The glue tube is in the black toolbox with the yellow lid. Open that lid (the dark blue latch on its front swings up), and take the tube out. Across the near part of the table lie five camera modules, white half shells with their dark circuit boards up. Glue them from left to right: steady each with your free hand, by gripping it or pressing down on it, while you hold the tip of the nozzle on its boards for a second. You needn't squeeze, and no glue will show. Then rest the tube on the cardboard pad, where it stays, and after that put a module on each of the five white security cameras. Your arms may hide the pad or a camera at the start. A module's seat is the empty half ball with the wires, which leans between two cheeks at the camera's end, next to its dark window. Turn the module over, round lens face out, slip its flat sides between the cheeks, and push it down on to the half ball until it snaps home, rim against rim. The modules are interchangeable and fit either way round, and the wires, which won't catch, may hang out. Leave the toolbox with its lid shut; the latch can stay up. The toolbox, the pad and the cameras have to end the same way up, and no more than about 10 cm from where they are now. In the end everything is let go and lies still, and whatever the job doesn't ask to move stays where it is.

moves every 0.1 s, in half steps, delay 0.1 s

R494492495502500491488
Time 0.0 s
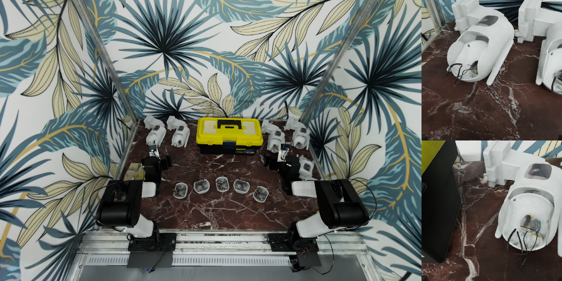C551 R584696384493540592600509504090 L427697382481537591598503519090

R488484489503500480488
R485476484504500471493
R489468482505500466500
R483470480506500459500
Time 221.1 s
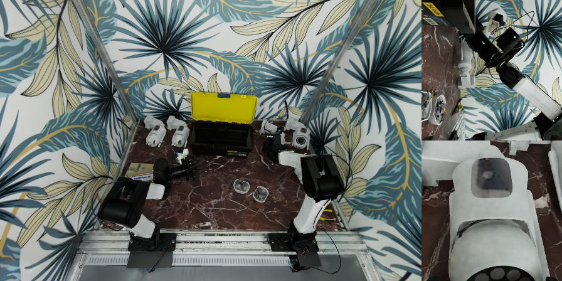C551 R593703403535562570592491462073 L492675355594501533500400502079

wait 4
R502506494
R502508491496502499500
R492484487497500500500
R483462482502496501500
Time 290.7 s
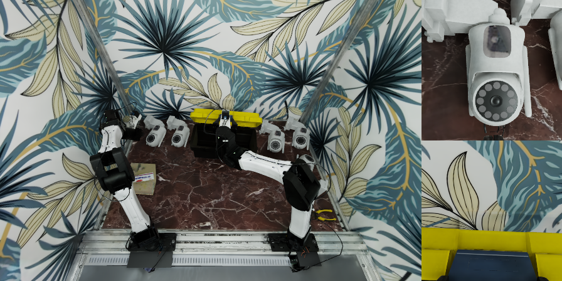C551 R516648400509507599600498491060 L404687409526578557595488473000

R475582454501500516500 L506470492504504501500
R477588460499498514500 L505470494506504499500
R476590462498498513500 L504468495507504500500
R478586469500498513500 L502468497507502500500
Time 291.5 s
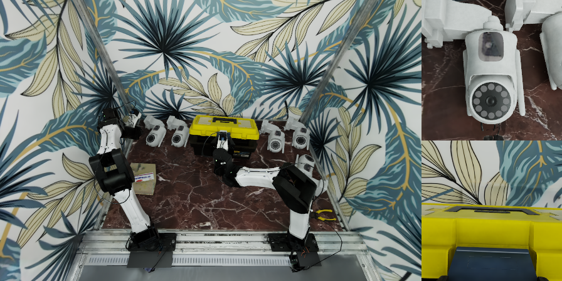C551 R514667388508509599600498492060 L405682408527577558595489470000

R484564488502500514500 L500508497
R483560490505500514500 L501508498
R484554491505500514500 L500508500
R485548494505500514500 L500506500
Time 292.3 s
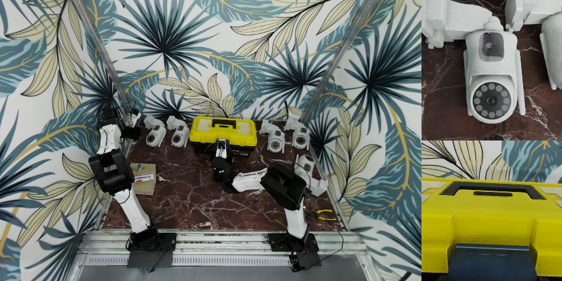C551 R513678386508509599600497492060 L405682408527577558595489470000

R486542495502498511500 L500506500
R486538495500498510500 L500506500
R486530495502498511500 L500506500
R485524496502498511500 L500506500
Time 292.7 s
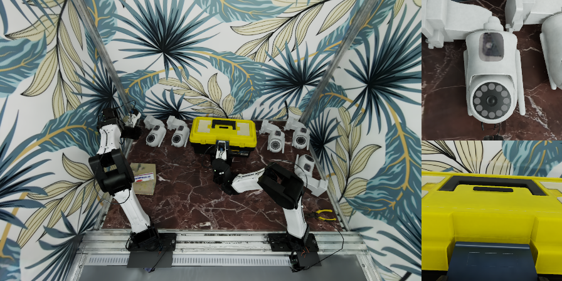C551 R514681386508509599600497492060 L405682408527577558595489470000

R485524496502500511500 L500506500
R485522496502500511500 L500506500
R485522496502500511500 L500506500
R485516496502498511500 L500506500
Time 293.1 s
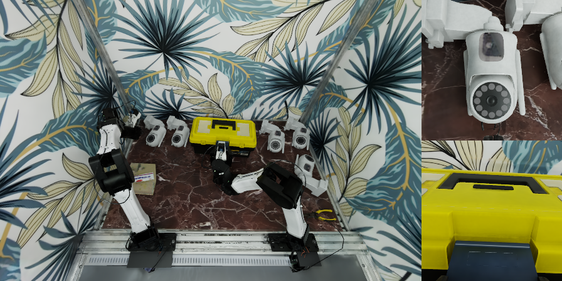C551 R513683386509509599600497492060 L405682408527577558595489470000

R488510496500498510500 L500506500
R488508496500498507500 L500506500
R490504497501498506500 L500506500
R490502497 L500506500
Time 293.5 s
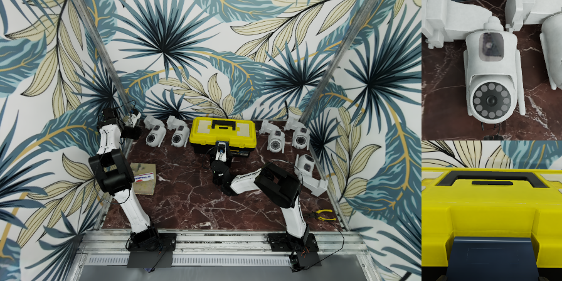C551 R513684385509509599600500491060 L405682408527577558595489470000

R494500498 L500506500
R494498498 L500506500
R496496499 L500506500
R496496499 L500506500
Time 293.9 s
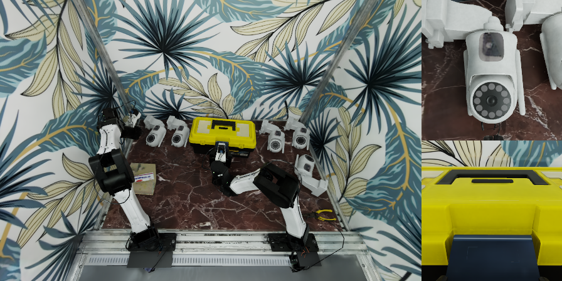C551 R513685385509509599600502491060 L405682408527577558595489470000

R497496500 L500504500
R497496500
R497496500
R497496500
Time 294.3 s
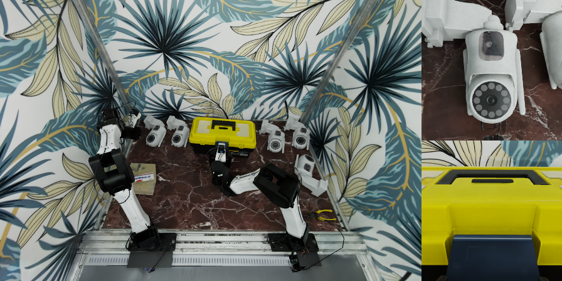C551 R513685385509509599600502491060 L405683408527577558595488471000

R497496500
R497496500
R497496500
R497498500
R497498500
R497498500
R497498500
R497498500500498500528
R497498500500498500528
R504496501500502500516
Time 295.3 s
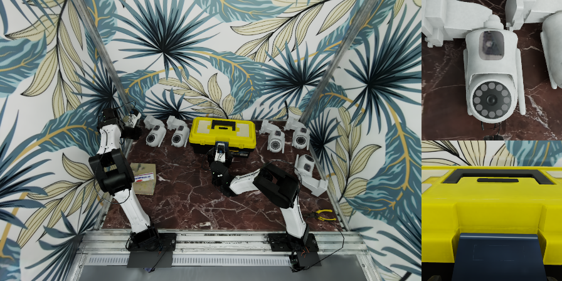C551 R510685385505509599600502494079 L405683408527577558595488471000

R520496507500508500500
R521496508500510500500
R518496506500508500500
R516496505500508500500
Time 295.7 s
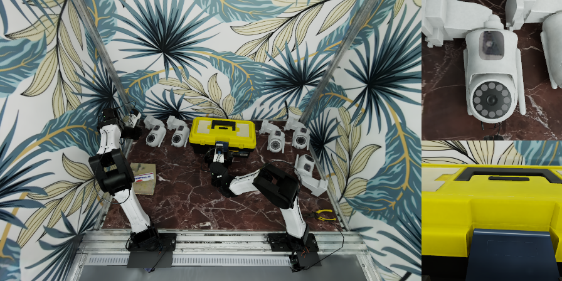C551 R509685384503509600600501496087 L405683408527577558595488471000

R515496504502508501500
R513496502500508503500
R510496500500506503500
R504482481
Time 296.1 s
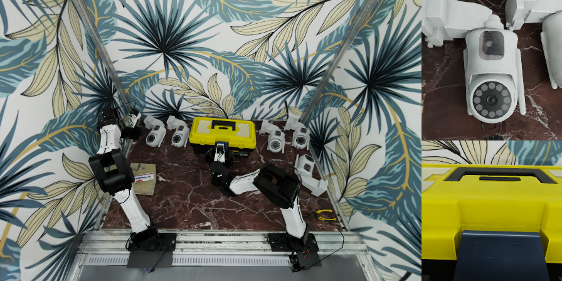C551 R511685385507509599600501493087 L405683408527577558595488471000

R503468462502502507500
R501462446502502507500
R497466433502500507500
R498484449
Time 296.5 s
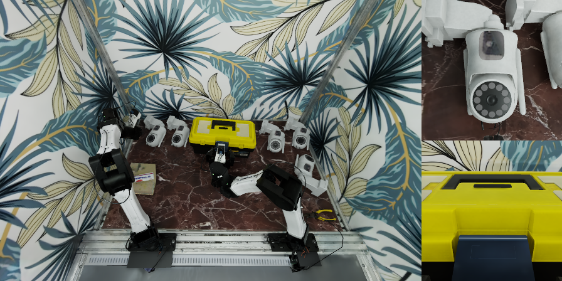C551 R512681381509508599600502491087 L405683408527577558595488471000

R502498454
R506500459
R505496456
R502492464
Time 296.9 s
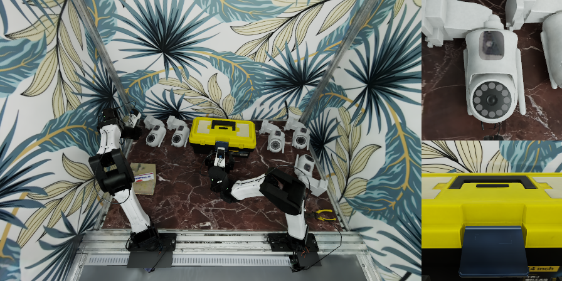C551 R511680375509508599599502490087 L405683408527577558595488471000

R501496468
R502502474498498499500
R499506472
R497506470
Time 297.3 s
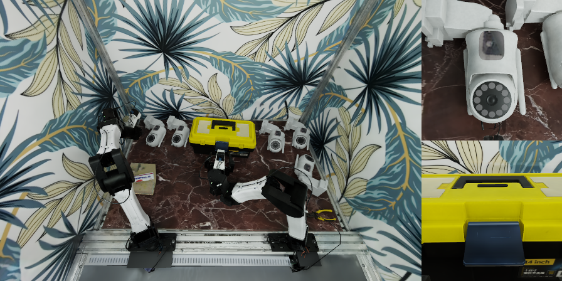C551 R511679371510508599599502490087 L405683408527577558595488471000

R497504470498496499500
R500504470
R502502477
R503500482
